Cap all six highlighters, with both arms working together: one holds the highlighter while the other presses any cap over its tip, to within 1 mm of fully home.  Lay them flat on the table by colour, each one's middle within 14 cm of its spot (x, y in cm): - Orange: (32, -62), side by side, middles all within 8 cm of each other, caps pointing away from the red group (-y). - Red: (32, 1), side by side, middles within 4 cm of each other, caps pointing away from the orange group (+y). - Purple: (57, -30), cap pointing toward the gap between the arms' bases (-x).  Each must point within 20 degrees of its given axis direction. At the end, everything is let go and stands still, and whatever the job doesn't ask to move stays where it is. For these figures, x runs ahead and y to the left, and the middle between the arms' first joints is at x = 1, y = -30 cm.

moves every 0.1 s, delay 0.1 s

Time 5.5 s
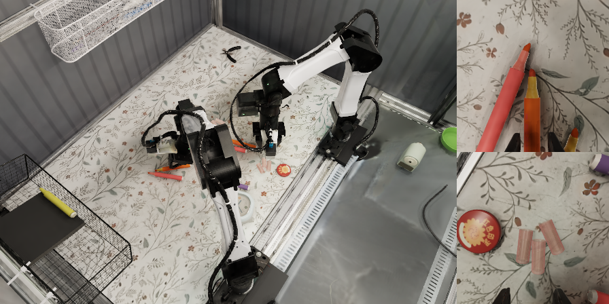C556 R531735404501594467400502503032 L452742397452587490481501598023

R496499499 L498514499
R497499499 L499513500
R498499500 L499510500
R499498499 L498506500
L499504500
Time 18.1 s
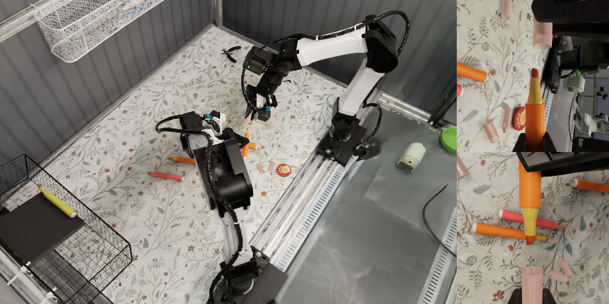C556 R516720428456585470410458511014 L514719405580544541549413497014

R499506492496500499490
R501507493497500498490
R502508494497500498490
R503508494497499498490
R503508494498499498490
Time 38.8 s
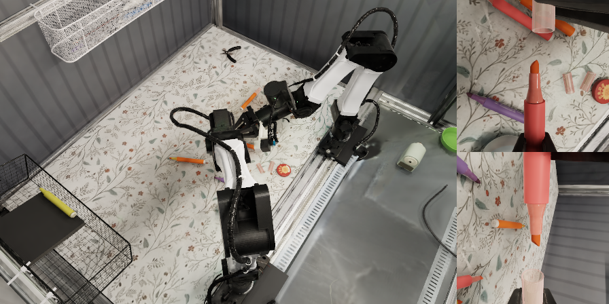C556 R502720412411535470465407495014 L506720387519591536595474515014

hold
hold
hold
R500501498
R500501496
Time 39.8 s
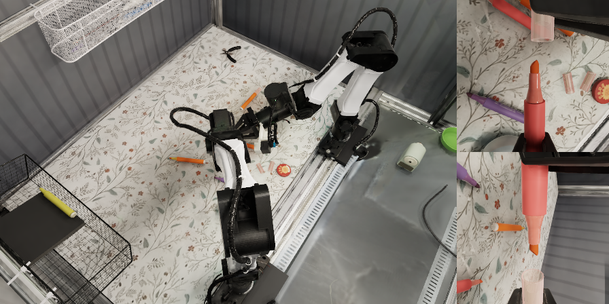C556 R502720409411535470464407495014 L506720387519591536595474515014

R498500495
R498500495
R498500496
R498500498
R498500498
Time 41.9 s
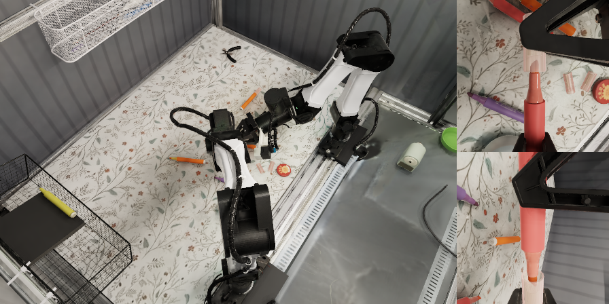C556 R501720404412534468466406496014 L506720387518592536595475516014

R503501488499500499490 L501499502
R506500482498496499490 L499492513506500501490
R508499477497492499490 L497486522511500502490
R510500475497490498490 L496482528514501502490
R510500476497489498490 L496482529515501503490
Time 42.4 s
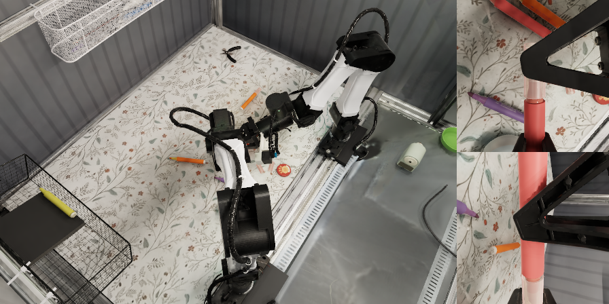C556 R502720400411534468466406496014 L506720387518592536595475516014

R512500472496487498490 L495478534517501503490
R513500469496485498490 L494475539520501503490
R514499467496484498490 L494473542521501503490
R515499465495483498490 L494472544522500503490
R516500465495482498490 L494470546523501504490
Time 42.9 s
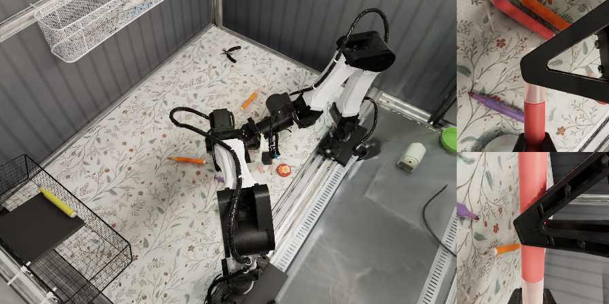C556 R502720400411534468466406496014 L506720387518592536595475516014

R516500463495481498490 L493469549525501504490
R517499461495480498490 L492467551526500504490
R518499459494479498490 L492465554527501504490
R518499459494479498490 L492465554527501504490
R518499459494479498490 L492465554527501504490
R518499459494479498490 L493465554527501504490
R518499459495480498490 L493465554527501504490
R518499459495480498490 L493465554527501504490
R518499459494479498490 L492465554527501504490
R518499459494479498490 L492465554527500504490
R518499459494479498490 L492465554527500504490
R518499459494479498490 L493465554527500504490
R513500471496485498490 L495477535518500502490
R508501484498491499490 L498489515508500501490
R504501493499495499518 L500495508504500500490
R500501502500499499518 L501501500500500499490
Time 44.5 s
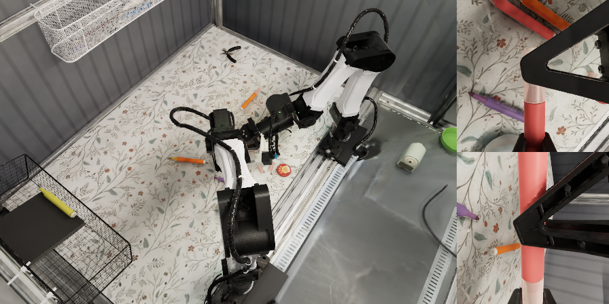C556 R502720400411534469466406496016 L506720387518592536596475516014

R504501503500499498515
R507501506 L501501498
R522506508501499492500 L502501498
R537512512502498486500 L501501498499499499490
R545517512503496478500 L490502494498486500490
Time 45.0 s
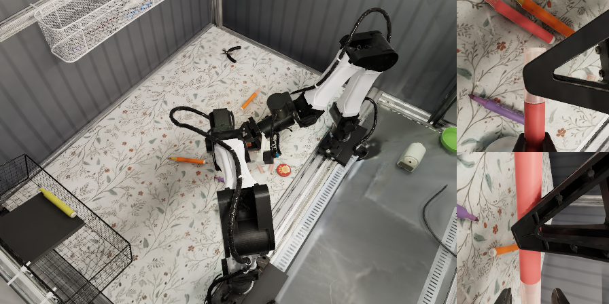C556 R504717400412534468465406496030 L506720388518591537596475516014

R546525509504493470500 L478502490497473501490
R540528504504490464500 L461503482496456504490
R534524500505489461500 L447506475496444505490
R532520497505488460500 L439508471495435505490
R536520496505487459500 L436508469495432505490
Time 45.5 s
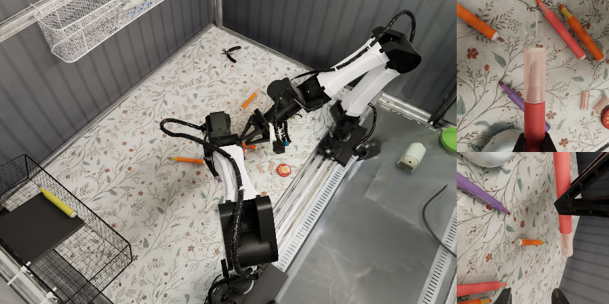C556 R511715402427558464441420490030 L493717383497592539579478557014

R539524498505487457500 L438510466492430503490
R542525499505487455500 L440512461490430502490
R542521499505487457500 L440513461489429500490
R541518498505487458500 L440512464489429500490
R540523498505488460500 L439518463488429500490
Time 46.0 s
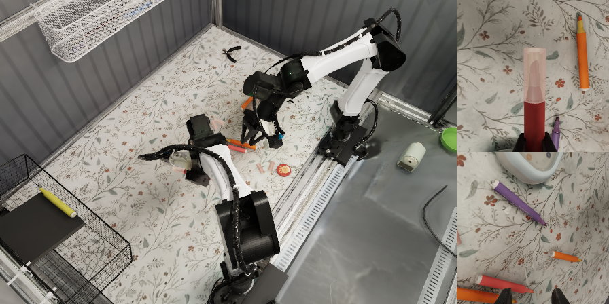C556 R514717401461584462416450477030 L470719374471594518509484598014

R539528498506488461500 L441525461488430499490
R538535497506488463500 L445534458487434498490
R536537497506489465500 L449538457486438497490
R535535498506490469500 L461537462487450496490
R535532501505492473500 L472534467488462496490
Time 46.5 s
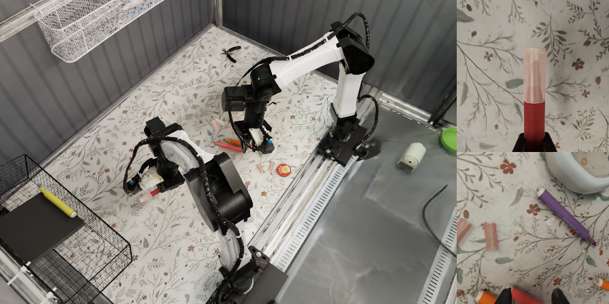C556 R516729399496594466408484466030 L444729365473595485434493575014

R533522504504494480500 L489525474490476497490
R530514505503496484500 L499518479491486497490
R527507504502496488500 L505512482491493497490
R526505504502497488500 L506510484491496497490
R526504504501497489500 L506510484491497497490
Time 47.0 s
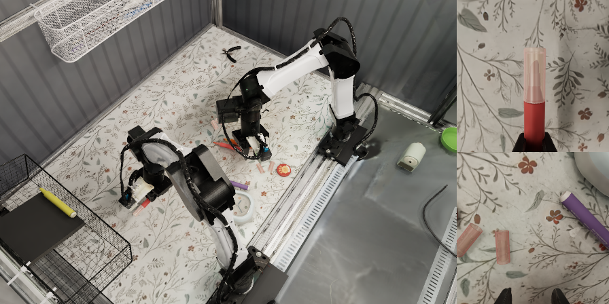C556 R518734399504595468408491463030 L440734362478595480421494561014

R526504504501497489500 L506510484491498497490
R526503504501497489500 L505509484491498496490
R526503504501497489500 L506510484491498496490
R524503504501498489500 L505508485492498497490
R522503503501499490500 L504504489494499498490
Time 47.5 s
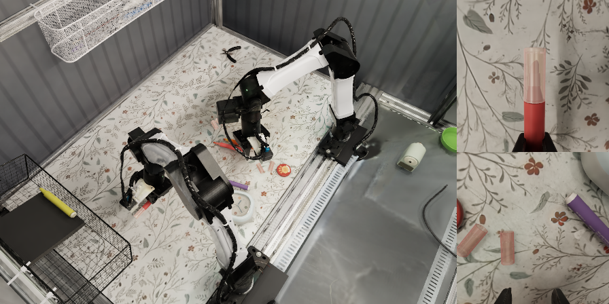C556 R520734399508595469408495461030 L441736360480595475420499560014

R517503502501499492500 L502501492496499499490
R513502502500500494500 L502501495
R508502501500500496500 L501501497
R504501500
hold
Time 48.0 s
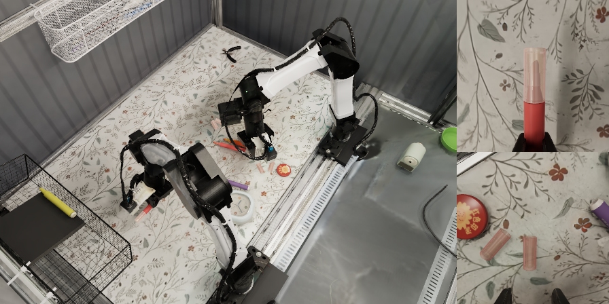C556 R524735400514594470408501460030 L441736358481594472419501559014

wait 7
R500504495 L500505501
R501509491500500501500 L500509501
R503519491 L500518501
R503527492 L500525501
R499526496 L500524501
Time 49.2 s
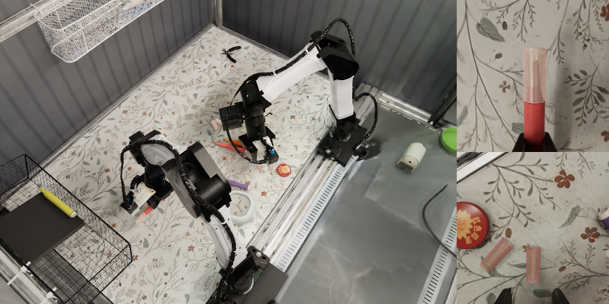C556 R527740398516594470409503459030 L442740358482594471419503559014

R495522497 L499519503
R492514497499501503500 L497512504503500502490
R493510498499501503500 L497510504503500502490
R495508498 L499510503
R497508499 L499510502
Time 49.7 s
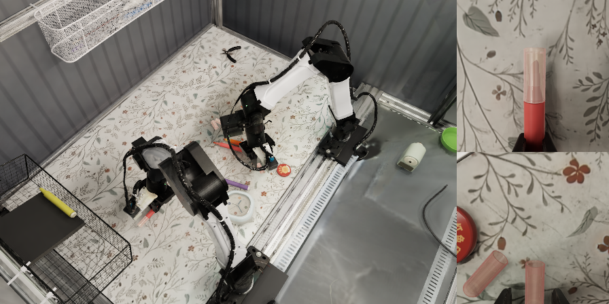C556 R526746397516594470409502459030 L441745358481594471419502559014

R497505499 L500508501
R498503499 L500506501
R498501499 L500504501
R498501499 L500503501
L500503501
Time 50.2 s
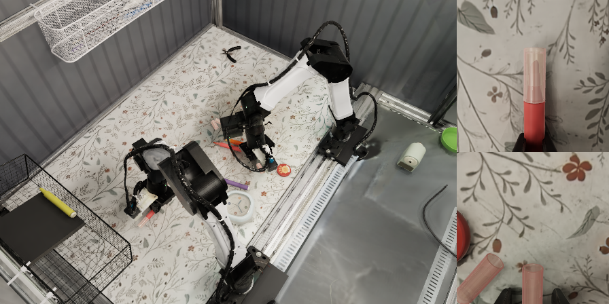C556 R526747397515594469409501460030 L441746358481594472419502559014

L500503501
R499501500500501501470 L500503501500500500514
R499501500501500501470 L500502501500501500510
R501501500501500500487 L501501500500500500508
R501501501501500500487
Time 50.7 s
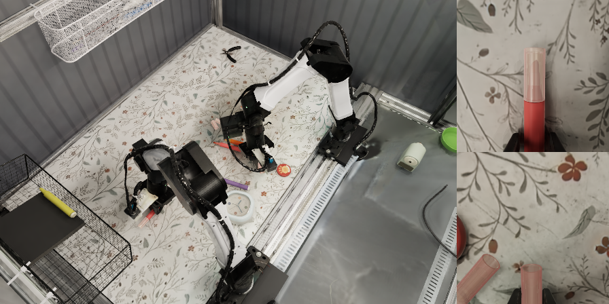C556 R525747397514594469408501460014 L441747358481594472419501559024

R501501501501500500487
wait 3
L500496501
L500492500
R501495501 L500483500
R501489501 L500474500
R500473501 L500460502500501500500
R500457502500500502490 L500447504
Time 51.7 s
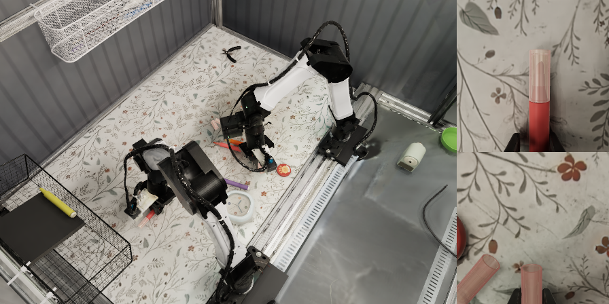C556 R526746397516594469408503460014 L441743358482594470419503559024

R489439511497505512490 L506446515501511502513
R481429521494510521490 L515452523499520501513
R473429540492518532490 L528468540495535502507
R468437554490525539490 L535479554493545503500
R472456561491527542490 L537485567494552507500
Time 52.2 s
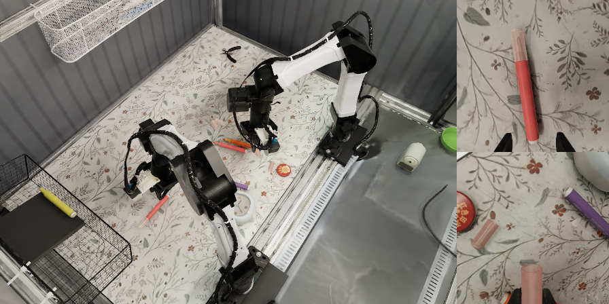C556 R522724410480591464406472480014 L451731373471593477444503583036

R469468561493527544490 L533488574497554509500
R476482550496523536490 L529495576499551511500
R481487540497519529490 L527501576501548512500
R480484525498512522490 L520505561502538510500
R479480516499507518490 L515506549502529508500
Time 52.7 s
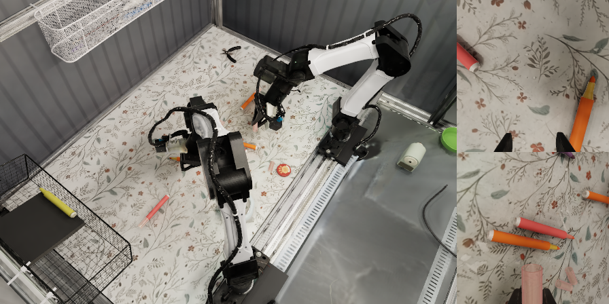C556 R522726427448581472415448507014 L466733396456590496499503600036

R479477508500503515490 L505503532503517507500
R482478506500501512490 L498501520502510505500
R486481505500501510490 L496498513502505504500
R488482505500501509490 L496497509502503503500
R488482505501501509490 L496498508502502503500
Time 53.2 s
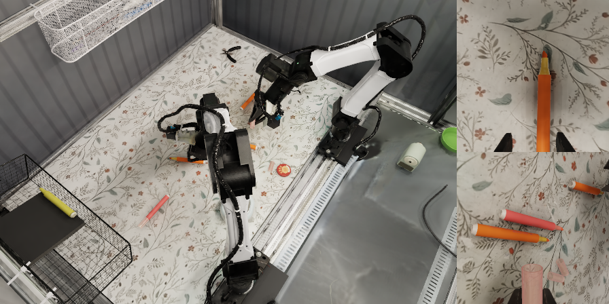C556 R519724428443577472418443508014 L468734402453588504512502599036

R489482505501501509490 L496498507502502503500
R490484504501501508490 L497498506501502503500
R492488502500501505490 L498498505
R495493501 L498499503
R497496501 L499499503
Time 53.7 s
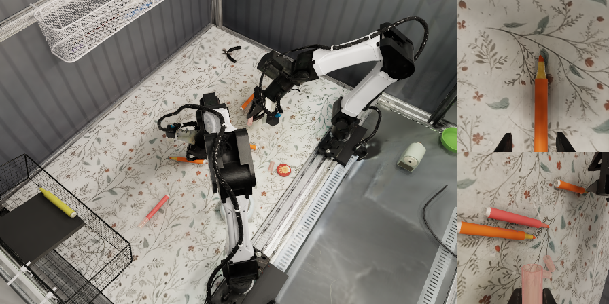C556 R517721428438574473422438509014 L468735403452587504513503599036

R497496501 L499498502
R497496501 L500498502
R497497501 L500498502
L500498502
L500498502
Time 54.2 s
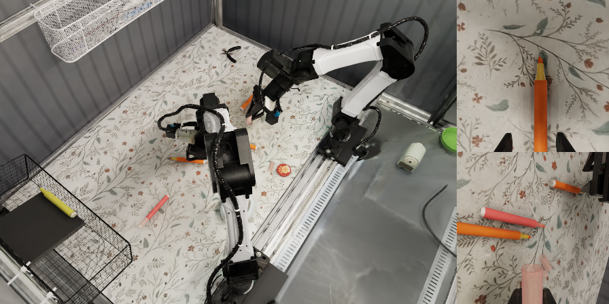C556 R516720429437573473423437509014 L467735403451587505514503599036

L500498502
hold
hold
hold
hold
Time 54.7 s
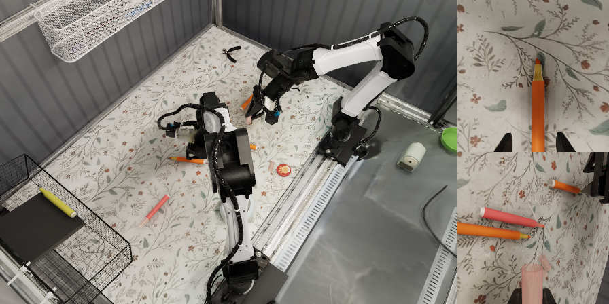C556 R516720429437573473423437509014 L467734404451587505514502599036

hold
R495496501501500506490 L496505502
R489490503503500513490 L491509505
R492491502503500519490 L490519505
R499496500503499523490 L490526505
R506503498502499519490 L492525502
R506504497501499515490 L496524499
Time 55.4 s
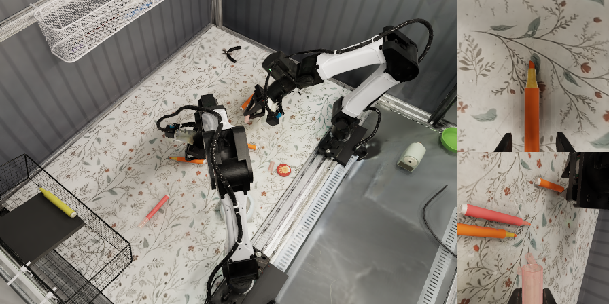C556 R516720429426562475435425507014 L465740406451587505514502599036

R502499498501499510490 L498519497
R500496498500499507490 L499515497
R499496499500500505490 L499513496
R501498499500500504490 L499513495
R502500499 L499511494
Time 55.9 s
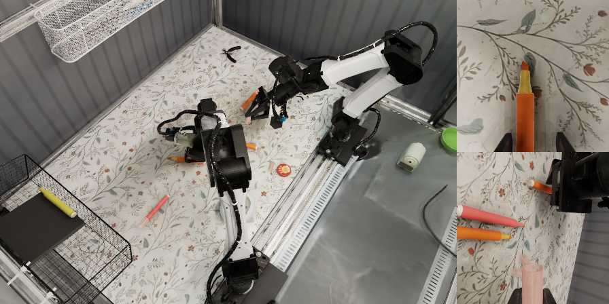C556 R515719429421556475441420507014 L465744407451587507514501599036

R503502498 L499509493
R503502499 L500508493
L500507492
L500507492
L500507492
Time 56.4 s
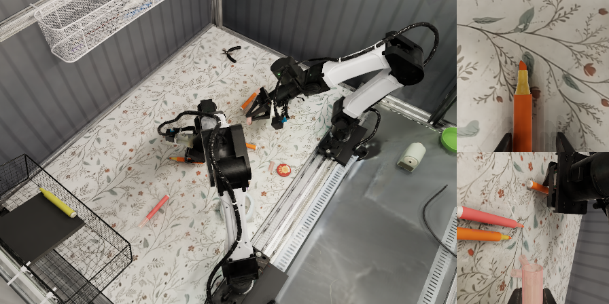C556 R516720429420555475442419507014 L465745407451587507514501599036

L500505494499500499464
L499502497500500499464
L500500499500500499485
L500500499500500499487
L501500499500500499487
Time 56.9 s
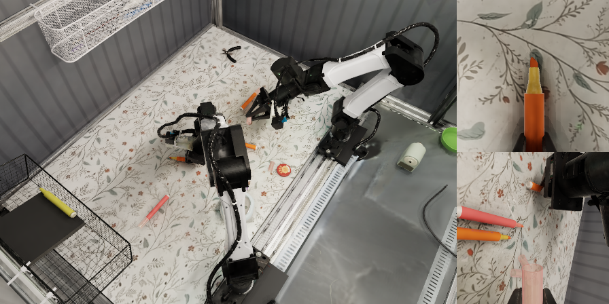C556 R516720429420555475442419507014 L464746405451587506514502599014

L501500499500500499487
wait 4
L501495499
L501489499
L501472500
L502456501501502500490
L514437509507516499490
L525422520514529499490
L546425519519546495490
L563438516521557493490
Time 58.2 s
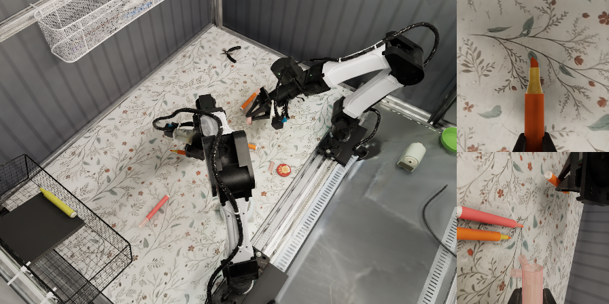C556 R516720429420555475442419507014 L469729405458588520533494594014

L576465510519565489490
L581480508518568486490
L579484511519568484490
L578480513521568483490
L570477515520562483490
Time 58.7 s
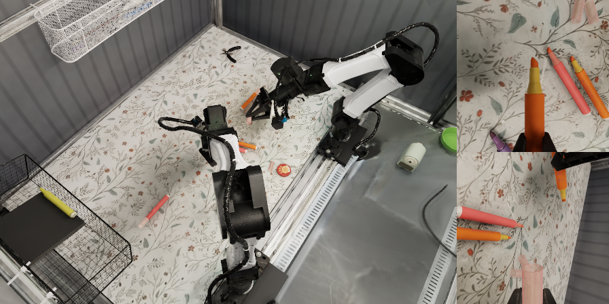C556 R516720429420555475442419507014 L499725400513587548586467538014

L561477513517555483490
L546481512513542486490
L535485512509531489490
L522486510507519493490
L514485509507512496490
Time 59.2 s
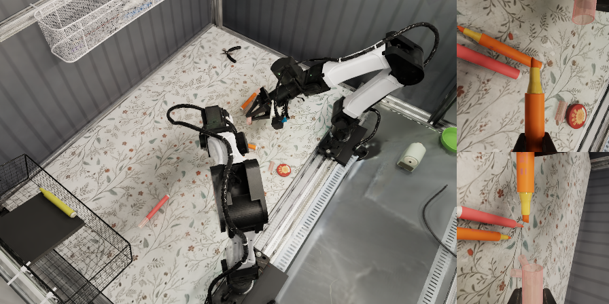C556 R516720429420555475442419507014 L512723400544579542588452500014

L509485510506507498490
L506486511506505498490
L505486512506504499490
L505487512505503499490
L504489510505502499490
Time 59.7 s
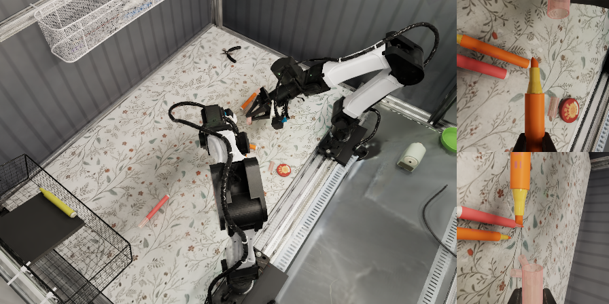C556 R516720429420555475442419507014 L513721401547577542587450494014

L503494506503501499490
L502498503
L501499503
L500499503
L500499503
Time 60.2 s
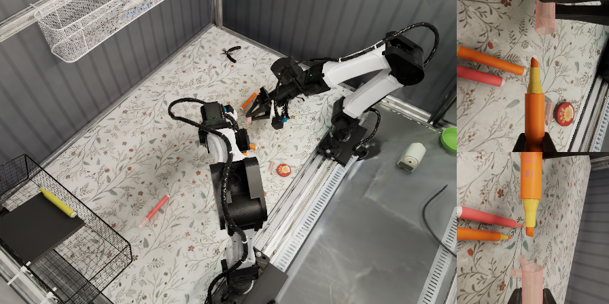C556 R516720429420555475442419507014 L514720402548576543586450493014

L500499502
hold
hold
hold
hold
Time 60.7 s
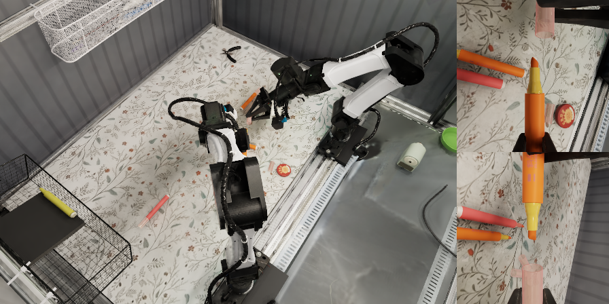C556 R516720429420555475442419507014 L514720403548576544586450492014

R499501499
R498501498499499500490
R496502496
R495503494497499500490
R494503493497499500490
R493502494497499501490
R493501493498498502490
R494500494499498502490
R496499495
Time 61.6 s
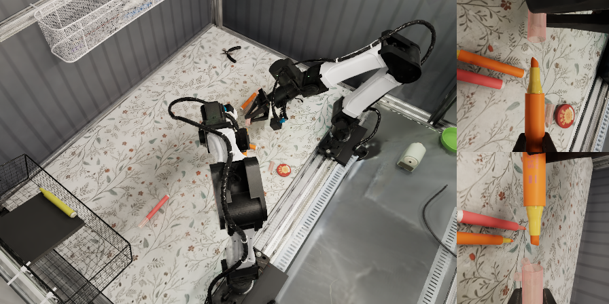C556 R515721428421555474441420509014 L514720403548576544586450492014

R496498495
R497499496
R497499496
R497500497
R498500498
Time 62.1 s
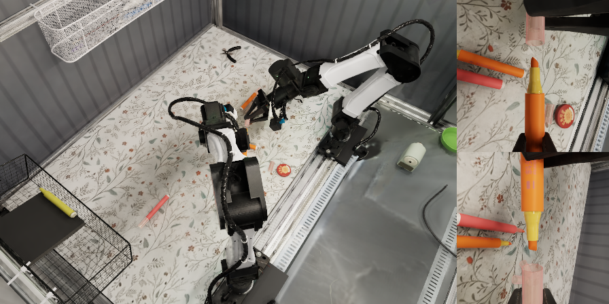C556 R515721427420554473442419509014 L514720403548576544586450492014

hold
hold
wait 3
R500500499
R500500497
R500500495
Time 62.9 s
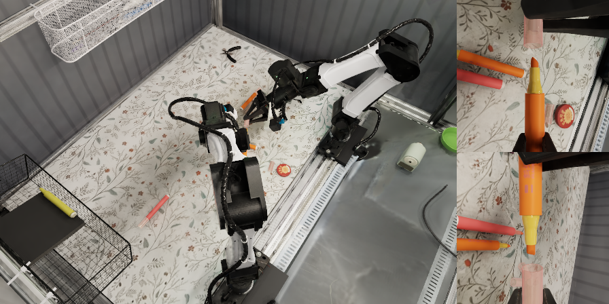C556 R514721426420554472442419509014 L514720403548576544586450492014

R500500495500499500490
R500500496
R499499496
R499500494
R499500494
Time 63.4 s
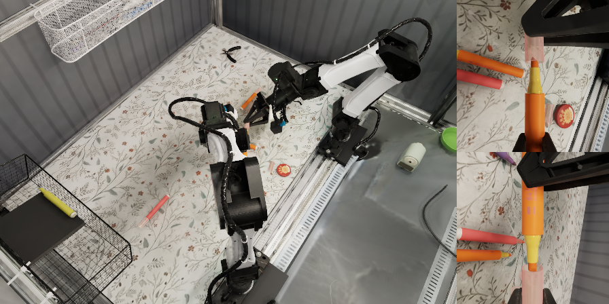C556 R514721423421554469442419508014 L514720403548576544586450492014

R499500492
R499500491
R500499488500501500490 L498496505503501501490
R501497484499498501490 L498492511506501502490
R502496481498495501490 L497487517510501502490
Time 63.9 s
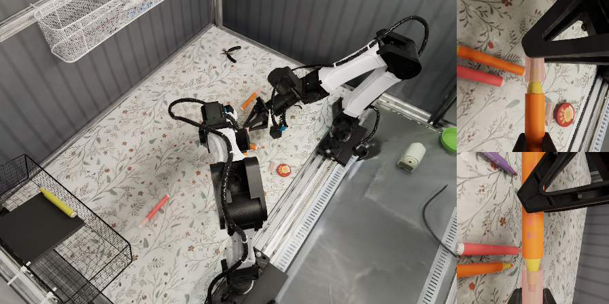C556 R514721418421554470441419509014 L514720402548577543586449494014

R504496481498493501490 L496485521513501503490
R505495479497491501490 L495482525515501503490
R506495477496490502490 L495480528517501503490
R506494475496489502490 L494478531518501503490
R507494473495488502490 L494476533519501504490
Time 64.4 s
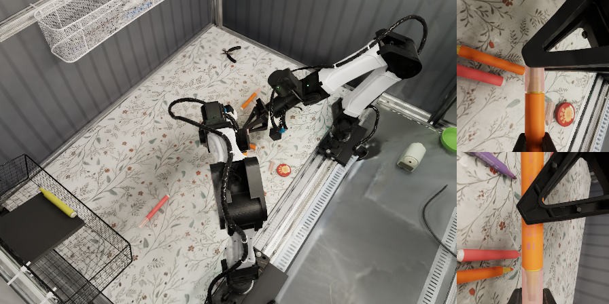C556 R513721417421554470442419509014 L514720402548577543586450494014

R508494473495487501490 L494475534520501504490
R508494470494486501490 L493473537521501504490
R509493468494485501490 L493471539523501504490
R509493468494485501490 L493471539523501504490
R509493468494485501490 L493471539523501504490
R509493468494485501490 L493471539523501504490
R509493468494485501490 L493471539523501504490
R509493469494485501490 L493471539523501504490
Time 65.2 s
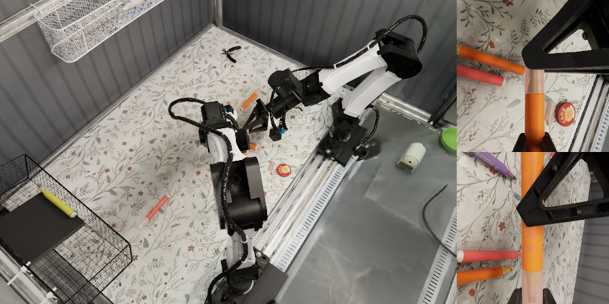C556 R513722417421554471442419509014 L514720402548577543586450494014

R509493469494484501490 L493471540523501504490
R509493468494484502490 L493471540523501504490
R509493468494484502490 L493471540523501504490
R509493469494484502490 L493471540523501504490
R506495479496489501490 L496479527516501502490
R504496489498494501490 L498488515508501501490
R502497497500497501490 L499494508505501500518
R500499505502500501490 L501499502501501499518
R500499504 L500497500501501499515
R500499505 L499497495
R502502504502501499490 L491489491498496500500
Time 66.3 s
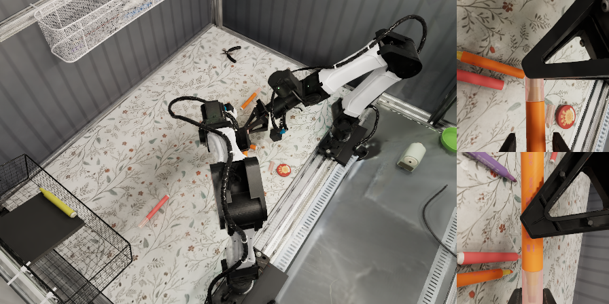C556 R514721416421554470442419509014 L514719403547576544587451492031

R504505504502501497490 L485480488497491501500
R514511514501504488490 L478473493496477507489
R523517523500506480490 L474469498496466512489
R529512542498510473490 L480469507497457515494
R530501554497512470490 L487471514498453517500
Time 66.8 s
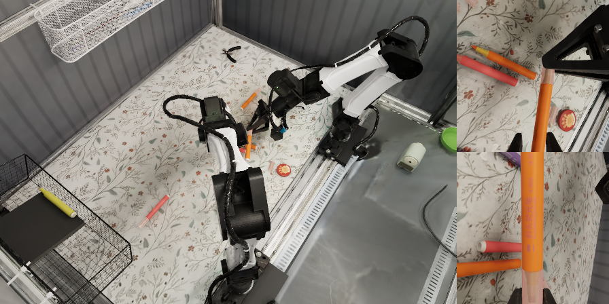C556 R518726423429565474431429514014 L508710403529581552590458514021

R531496562494514468490 L490482517496450517500
R536500560491514464490 L487490518495447517500
R540509558487513462490 L485514514491445516500
R540511557485513463490 L484538509486445515500
R538518559484513465490 L486558501482446514500
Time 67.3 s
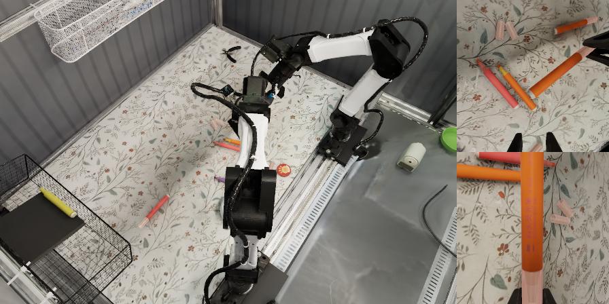C556 R525724454450585483418460540014 L514708414488585550577476560021

R537523561484512467490 L488564496480448514500
R535528555486510471490 L489555503485455513500
R534528548489509474490 L489545509490462513500
R529522527492505481490 L486531503493472512500
R525516512494502485490 L485522495494480511500
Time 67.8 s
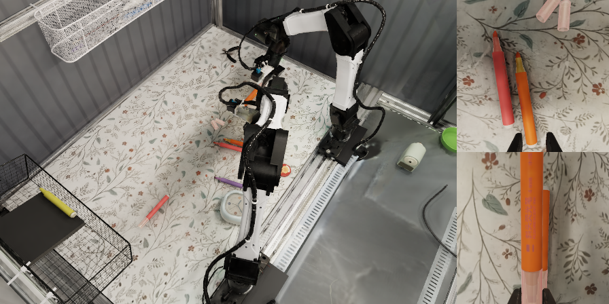C556 R531735479472593477420491560014 L516731424462590523541494591021

R521508500495499489490 L485512485494487509500
R517503496496498492490 L487505484495492508500
R515500497497498493490 L489502485495495508500
R515499496497499494490 L489502486495497508500
R515499496497499494490 L490502487495498507500
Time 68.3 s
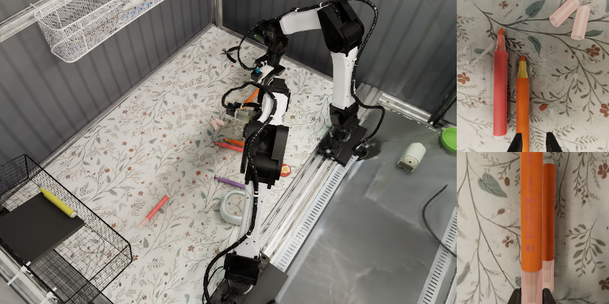C556 R532737480475594476420495560014 L514733423458589519532495595021

R515499496497499494490 L490502487494498507500
R513499496497499494490 L491503488495498506500
R509499496497499495490 L494503491496499505500
R506500496497499497490 L497503495497500503500
R504501496498500498490 L499503497
